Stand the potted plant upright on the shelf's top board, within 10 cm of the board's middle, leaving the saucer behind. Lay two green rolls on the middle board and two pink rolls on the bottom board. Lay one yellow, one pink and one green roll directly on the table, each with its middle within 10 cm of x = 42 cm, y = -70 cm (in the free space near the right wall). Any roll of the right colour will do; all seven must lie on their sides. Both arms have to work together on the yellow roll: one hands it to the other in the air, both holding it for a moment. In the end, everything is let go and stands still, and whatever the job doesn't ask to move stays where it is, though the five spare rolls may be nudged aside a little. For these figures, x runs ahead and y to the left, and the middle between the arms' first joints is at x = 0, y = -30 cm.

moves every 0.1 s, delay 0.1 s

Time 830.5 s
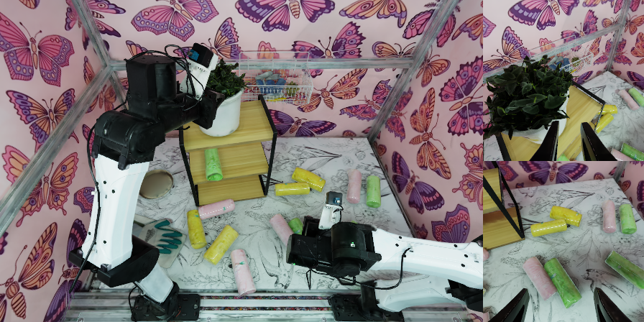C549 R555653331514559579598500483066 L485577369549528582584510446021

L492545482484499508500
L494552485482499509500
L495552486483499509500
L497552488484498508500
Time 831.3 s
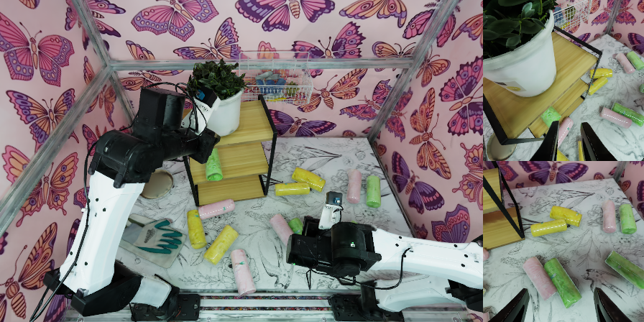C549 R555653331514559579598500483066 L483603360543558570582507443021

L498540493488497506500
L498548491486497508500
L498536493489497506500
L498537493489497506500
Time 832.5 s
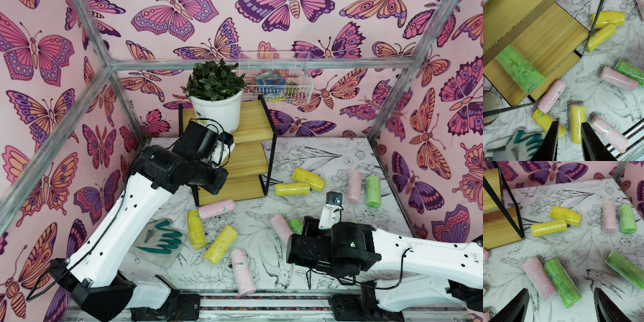C549 R555653331514559579598500483066 L484637352529583547582504443021

L499541494488497507500
L500552492485498509500
L500542494488498508500
L500541495489498508500
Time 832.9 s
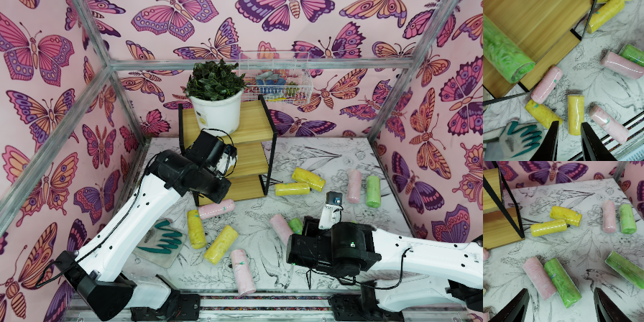C549 R555653331514559579598500483066 L484648350523590537582502443021

L500542495488498507500
L500551493486498509500
L500541495488498508500
L501541493488498507500
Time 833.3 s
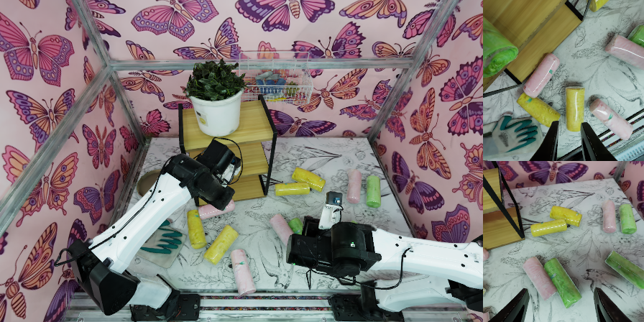C549 R555653331514559579598500483066 L485659348517595528582502443021

L500542492488498507500
L499550489486498509500
L499541490488498508500
L500540490488498507500
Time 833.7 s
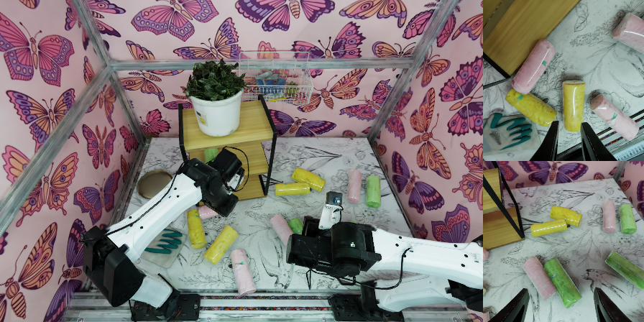C549 R555653331514559579598500483066 L486669347512597520582502443021

L499537491489498506500
L498540490487499507500
L498535489488499507500
L498530489489499506500
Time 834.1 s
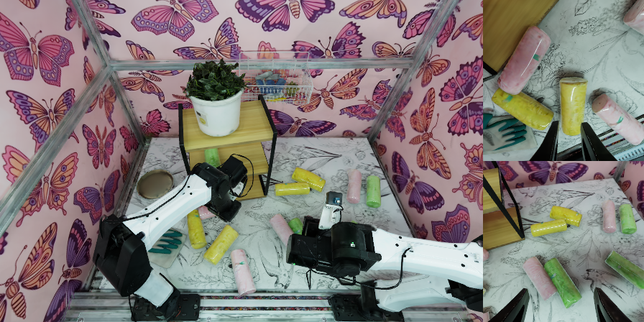C549 R555653331514559579598500483066 L486679346506599512582502443021

L498525488491499505500
L496524488491499505500
L496523488490499505500
L496522488491499505500
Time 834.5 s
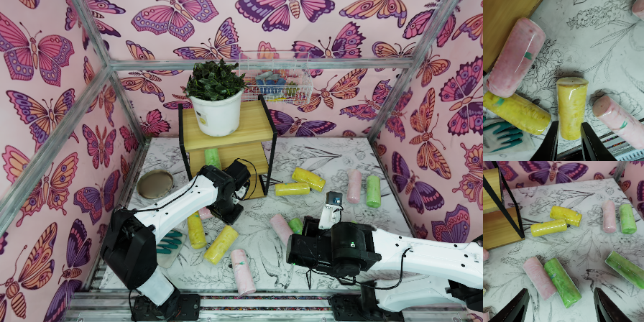C549 R555653331514559579598500483066 L487683345504600509582501443021

L495518489491499504500
L495518488492499504500
L495518488491499505500
L494520487491499505500
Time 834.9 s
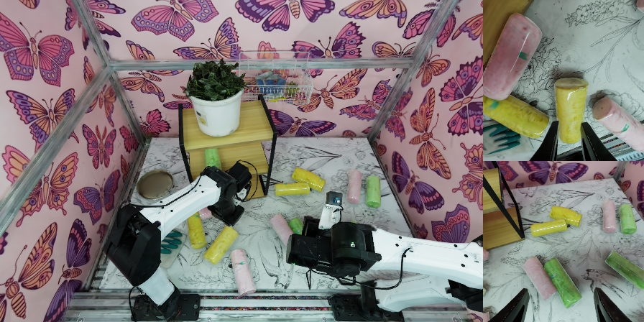C549 R555653331514559579598500483066 L487686345504600506582501443021

L494518487491499505500
L494514488492499504500
L494511488493499504500
L494510489493499504500
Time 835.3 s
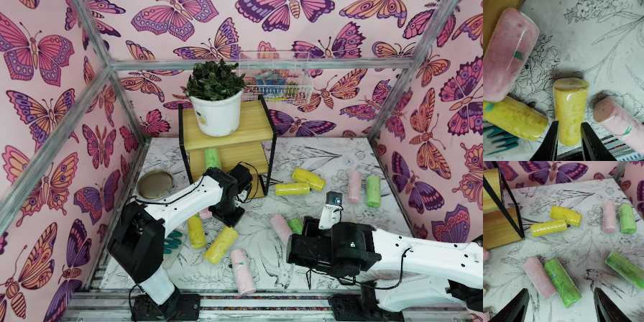C549 R555653331514559579598500483066 L488688345502600505582501443021

L493510488493499504500
L493510489493498504500
L494509489494499504500
L495506491495499503500
L496503494497499502500
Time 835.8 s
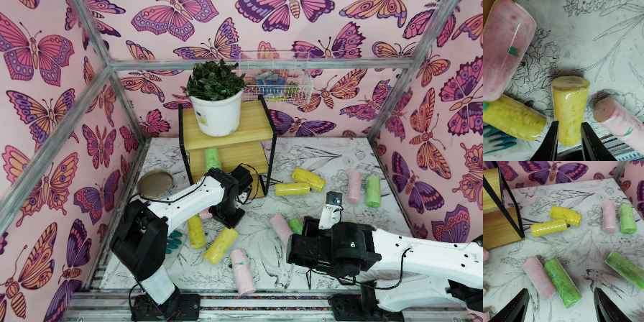C549 R555653331514559579598500483066 L487690343500600500582500443021

L497500496
L498500498
hold
hold
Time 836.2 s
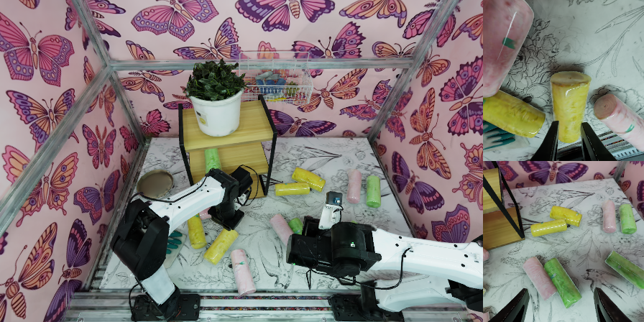C549 R555653331514559579598500483066 L486691342499600499583500444021

hold
hold
L501504501501501500540
L502509501501501500540
L503516502501501499540
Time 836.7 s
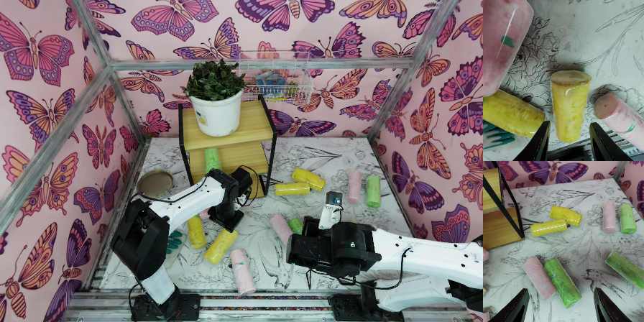C549 R555653331514559579598500483066 L486691342498600498583500444049

L505520504501502499521
L505526506502502499512
L506528507502502498500
L506524507503501498500
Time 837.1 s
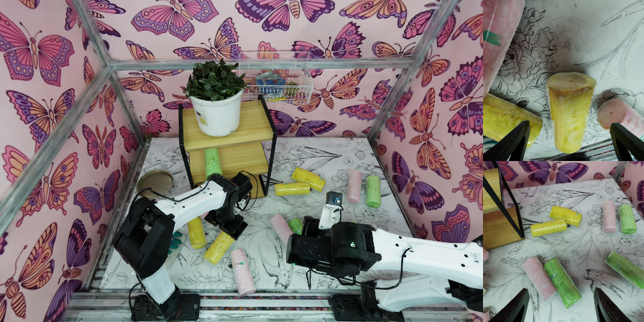C549 R555653331514559579598500483066 L485699341497600496583500444080

L507520508503501498500
L507516508503501497500
L506515507503502498500
L505514506502502498500
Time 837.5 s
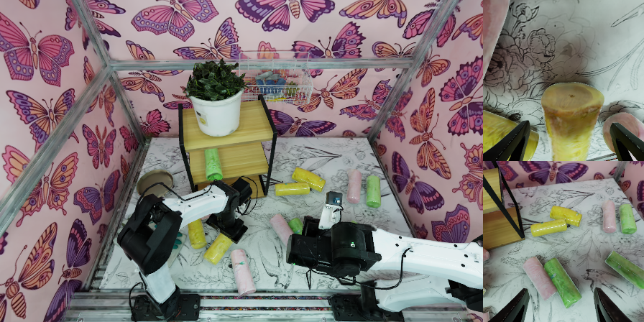C549 R555653331514559579598500483066 L485705341498600497583500444080

L505512506502502498500
L505509506502501498500
L504509505
L504509505
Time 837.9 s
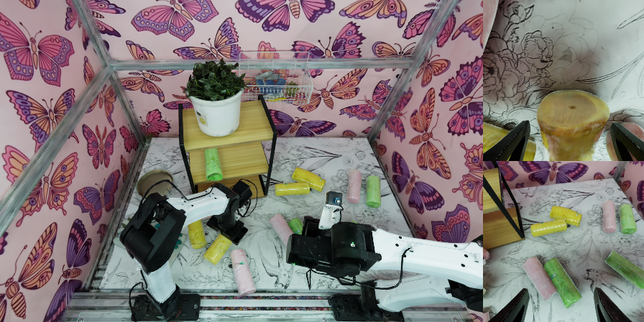C549 R555653331514559579598500483066 L486707341498600498583500444080

L503510504
L503507504
L503504504
L503502504
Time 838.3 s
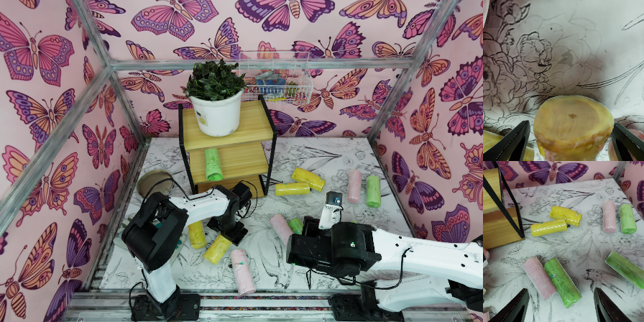C549 R555653331514559579598500483066 L486709341499600498583500444080

L503502504
L503502504
L502502503
L501501502
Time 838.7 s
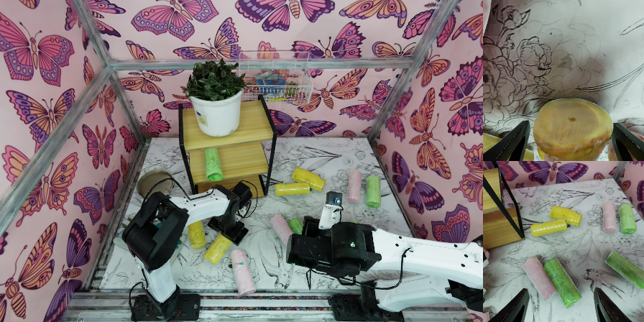C549 R555653331514559579598500483066 L486710342499600498583500444080

L501500502
hold
hold
hold
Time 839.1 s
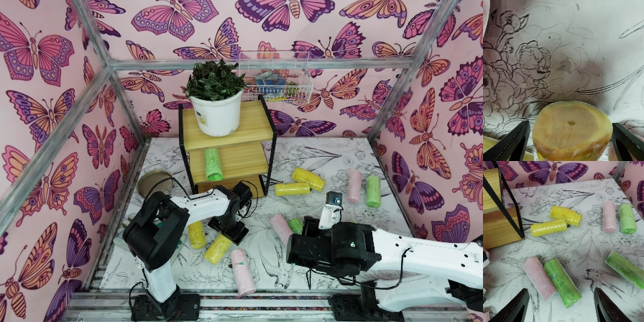C549 R555653331514559579598500483066 L487710342500600499582500443080

R500501500500500500523 L500500500500500500460
R500500500500500500523 L500500500500500500460
R500500500500500500512 L500500500500500500460
L500500500500500501460
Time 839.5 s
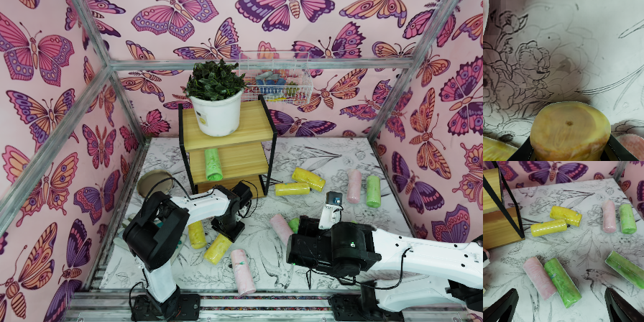C549 R555653331514559579598500483088 L487710342500600499582500443042

L500500500500500500460
L500499500500500500460
L500499500500500500460
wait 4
L500494500
L501488500
L504477501
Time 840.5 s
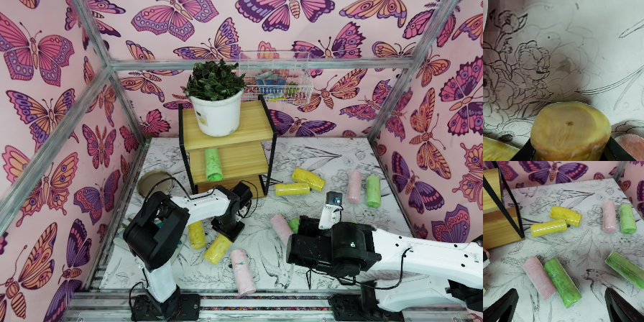C549 R555653331514559579598500483088 L487710342499600498582500443042

L508466502500499498490
L518460501498497496490
L526458499496495493490
L522466496496495494490
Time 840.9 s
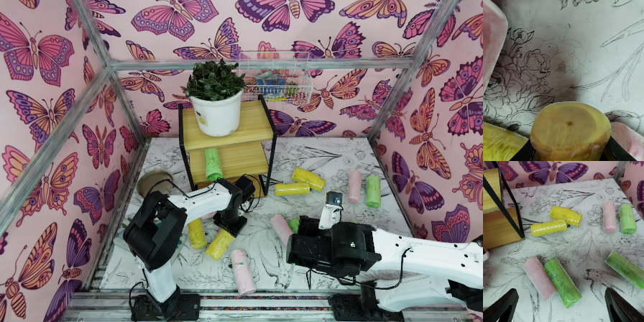C549 R555653331514559579598500483088 L490702344501600498582498443042

L526473494494493493490
L530480492491492493490
L537481494491491492490
L543483497491490490490
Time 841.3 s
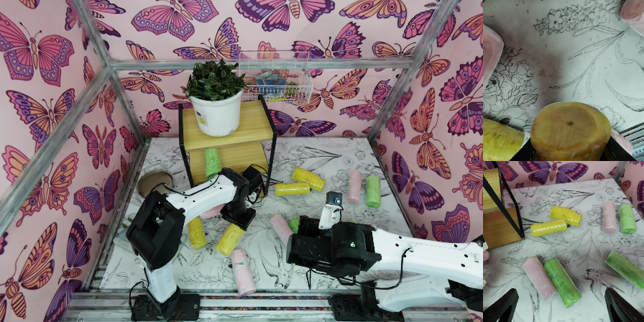C549 R555653331514559579598500483088 L501693345510599494584488448042

L543485497491490489490
L544486497491489489490
L546487499492489488490
L548487501492489488490
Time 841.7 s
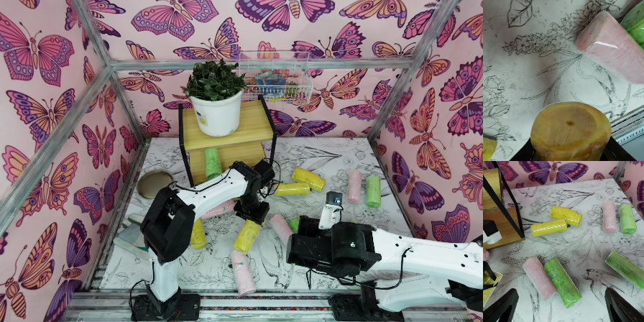C549 R555653331514559579598500483088 L514689346521597489586476456042

L548488503493489487490
L549489507493489487490
L549490508493490487490
L551490510494490486490
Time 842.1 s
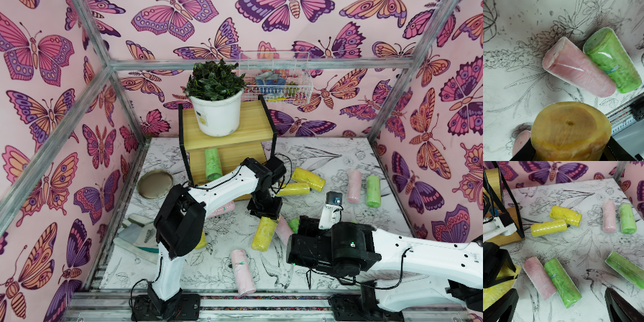C549 R555653331514559579598500483088 L526687347530594486587467464042

L552490512495490485490
L552489513495490485490
L552488515496490485490
L552488517496490485490
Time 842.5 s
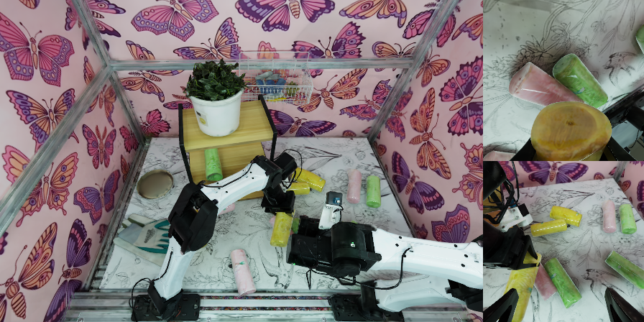C549 R555653331514559579598500483088 L539686351542590485586456473042

L552488517496491484490
L543489514497492486490
L539490513497493487490
L537489512497494488490
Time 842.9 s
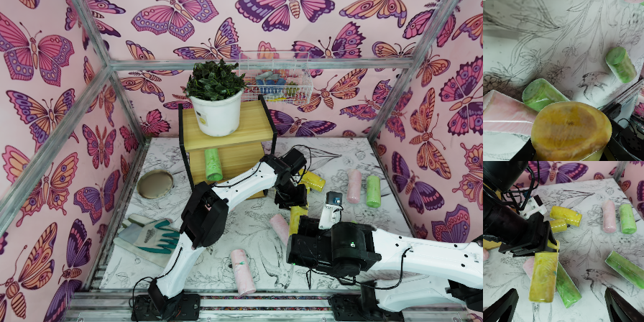C549 R555653331514559579598500483088 L552686356553584487582446483042

R501509502 L535489512498495489490
R501518505 L530490509499496490490
R502531509 L520491504499497493490
R501539512 L515491501499499494490
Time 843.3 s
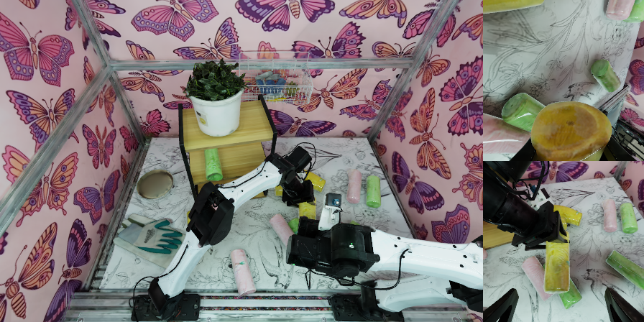C549 R555657331515559579598499483088 L558685359558581488580441487042

R498536512 L513491502500499494490
R494535512501498503500 L511492501500500495490
R493532512501498504500 L510494501500500495490
R494531512501498504500 L510494501500500495490
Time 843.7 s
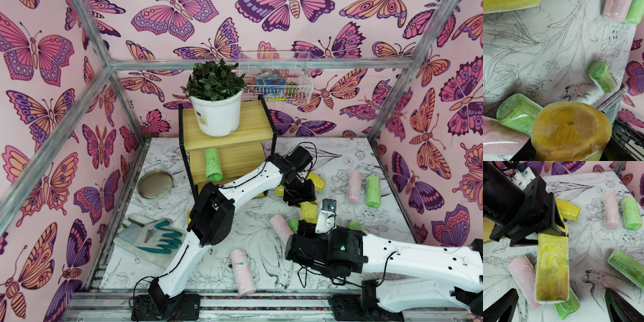C549 R558670335517559579598497482088 L560684359559580488579440488042

R493523509501498504500 L509494501500500496490
R492518508500498504500 L507496501
R493515507500498503500 L504497500
R495515506
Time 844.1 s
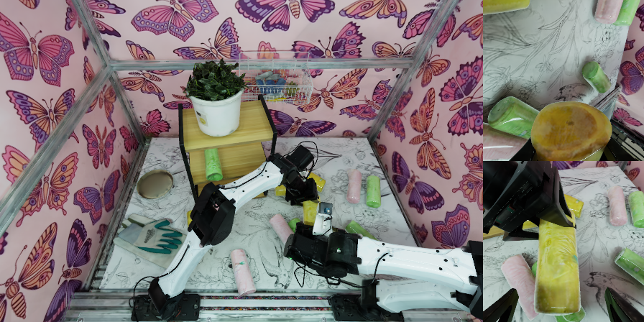C549 R557676337516559579598498482088 L562683360562578488577437488042

R496515505
R496514504
R497512503
R498512503
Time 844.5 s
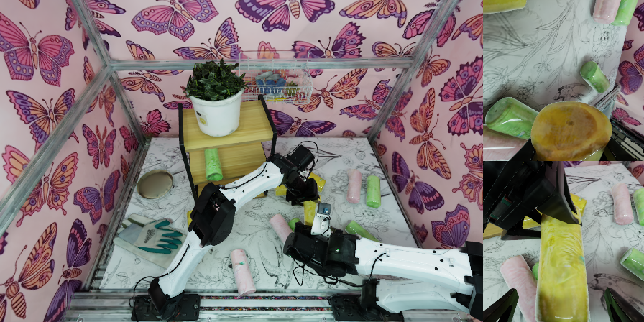C549 R557679338514558580599499483088 L562683360562578488577437488042

R498513503
R499514503
R498512502
R498509501
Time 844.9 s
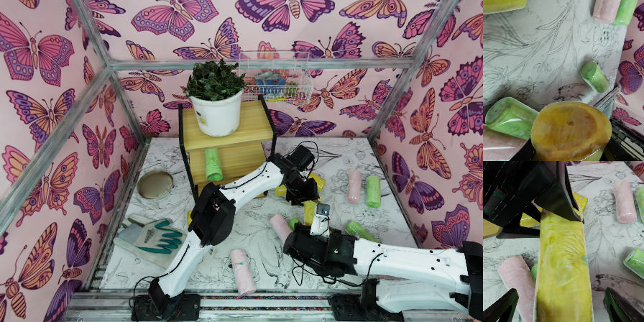C549 R557681339514558580599499483088 L562683360562578488577437488042

R498506501
R499506501
R500506500
R500506500
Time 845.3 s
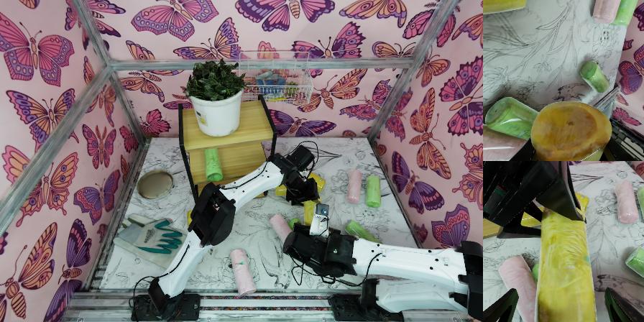C549 R556682339514558580599500483088 L562683360562578488577437488042

R500506500
R500504500
hold
hold
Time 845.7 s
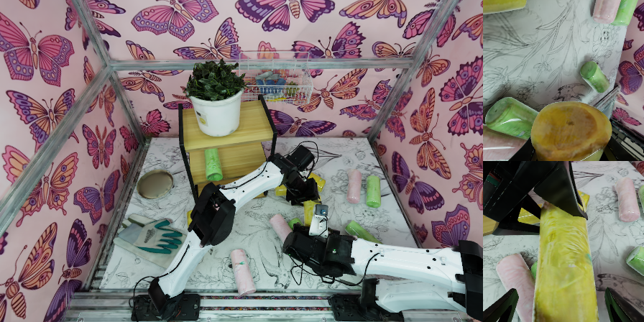C549 R556683339514559579599499484088 L562683360562578488577437488043

hold
hold
R501500500500501500460
R501500500500501500460
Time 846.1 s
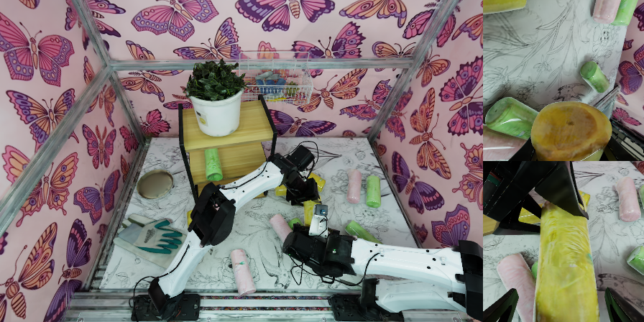C549 R556683339514559579599499484070 L562683360562578488577437488043

R501500500500501500460
R499499500501500501460
R499499500501500501460
R499499500501500501460
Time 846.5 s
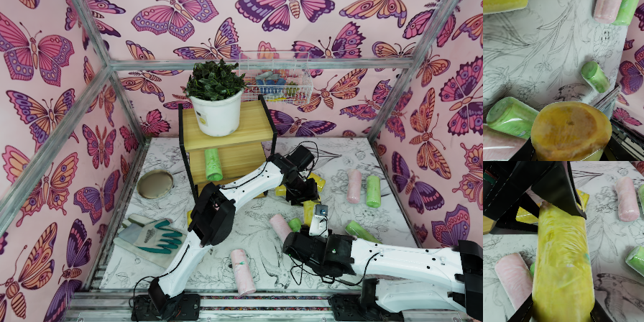C549 R557683339514559579599499483043 L562683360562578488577437488043

R499499500501500501460
R499499500501500501460
hold
hold
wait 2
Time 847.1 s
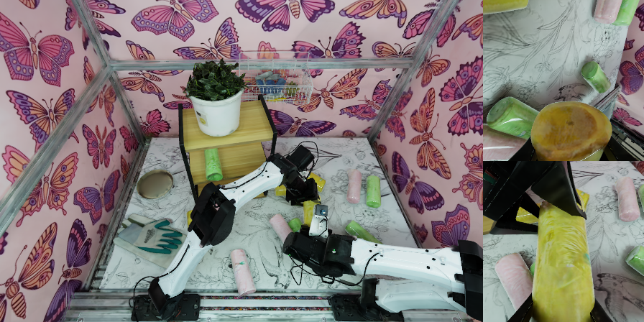C549 R557683339514559579599499483043 L562683360562578488577437488043

hold
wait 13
L501500500500500500533
L501500500500500500533
L500500500501500500529
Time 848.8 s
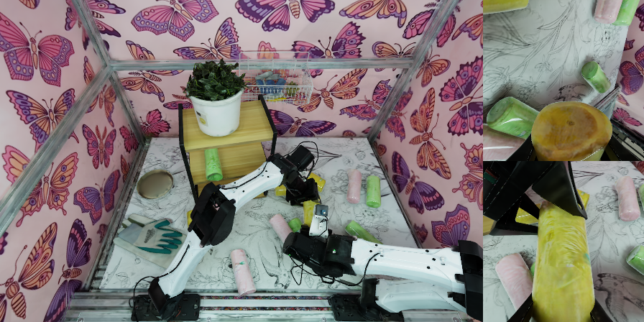C549 R557683339514559579599500483043 L562683360562578488577437489060

hold
hold
hold
L501498501
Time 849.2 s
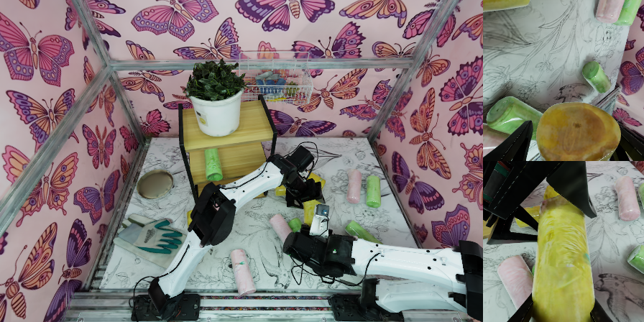C549 R557683339514559580598501482043 L562684359561578488577437489075

L501498501
L500498501
L494491502
L488484503
L481476504
L476470503
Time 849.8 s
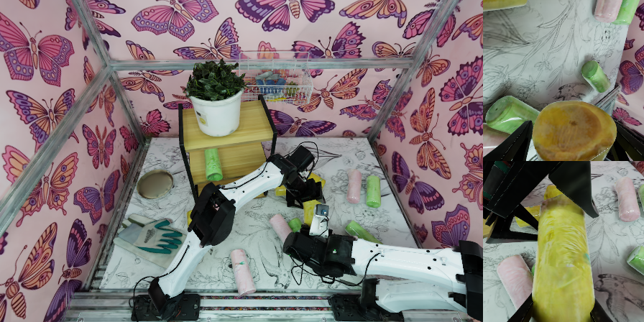C549 R557683339514559580599500483043 L561681359562578488577437488075

L470474499501499501500
L465480496502497502500
L460491485503494504500
L461498481506492505500
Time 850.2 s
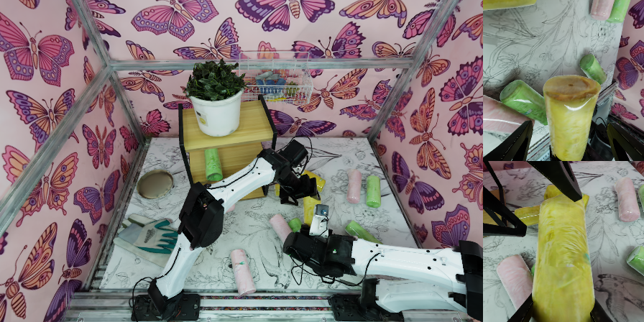C549 R557683339514559580599500483043 L552675356560579489578439489075

L468499486507492505500
L471499490509490504500
L472502490510490504500
L466507484509489506500
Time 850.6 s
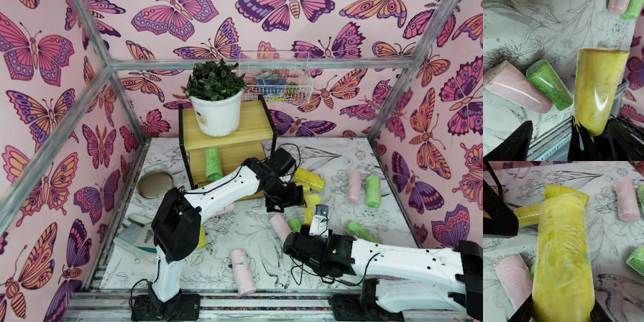C549 R557683339514559580599500483043 L540675348556583498582444491075

L477503493507491504500
L476501498508490504500
L471503500508489504500
L460509494507489507500
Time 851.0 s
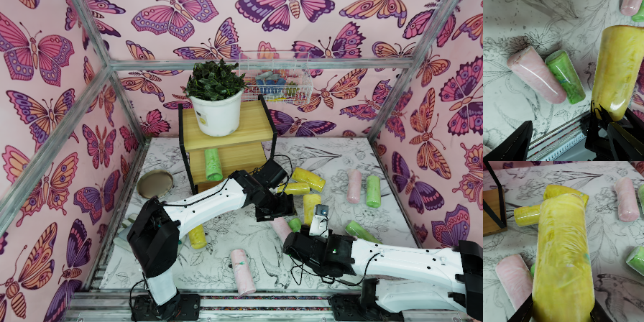C549 R557683339514559580599500483043 L531677344553585507585447493075

L470505497506491505500
L471502501506491504500
L467505502506491505500
L457509499505490507500
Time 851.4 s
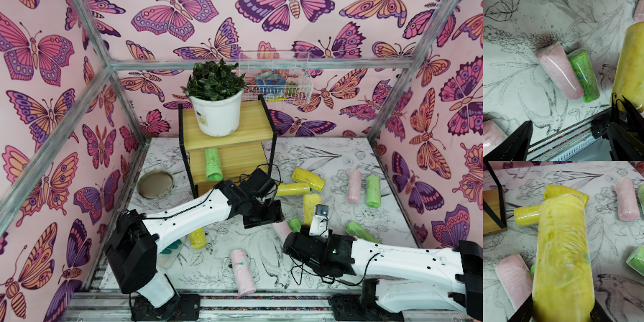C549 R557683339514559580599500483043 L521678340549586515587451496075

L466506501504492506500
R499500496 L464505505505491506500
R499500491 L459508507504491507500
R499500487 L450512504504490508500
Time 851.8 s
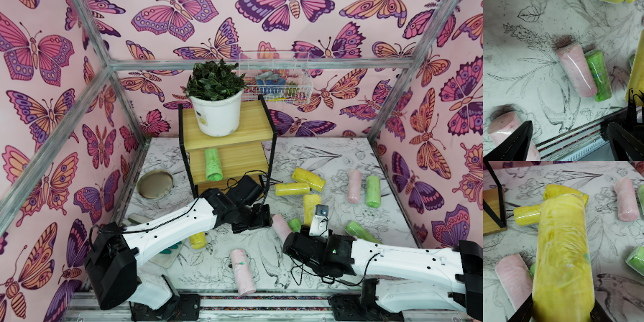C549 R557683339514559579599499483043 L512678339546586521589454498075

R499499491 L461508505503492507500
R503498495501503501490 L461507505503493508500
R506498497501504501490 L458509505503494509500
R506498497501503501490 L448513504503492511500
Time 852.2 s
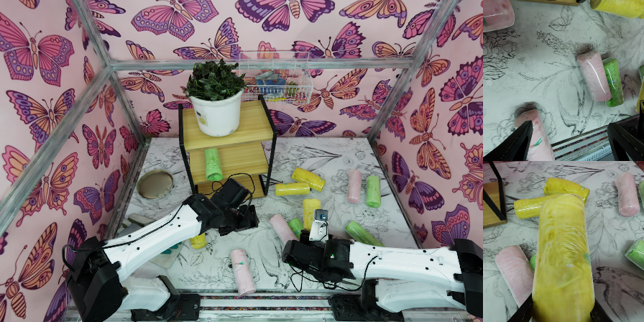C549 R557685335514560578599498483043 L500679340541587528590456505075

R504498498502502501490 L459511502502494509500
R508499506502503501490 L460509503502495509500
R513501514502503501490 L457511505501495510500
R517503520502503501490 L448513505501494511500
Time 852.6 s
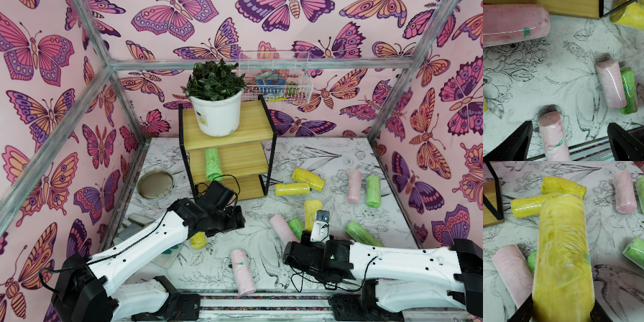C549 R559685336516560578598498481043 L488680341535587534591460509075

R512502516 L460510503501496510500
R510503521501500502490 L461510503500497510500
R511505527500500502490 L459510504500497510500
R518508535500501502490 L450513506500495511500
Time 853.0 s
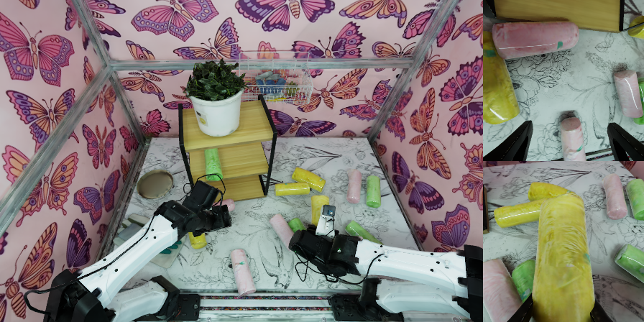C549 R566687343522559577597497475043 L477682343528588538593465514075

R508504526500498502490 L462511502499497509500
R504503528501496503490 L464510504499499509500
R505503532502496504490 L462510507499499509500
R513506539502498504490 L455511510499497510500
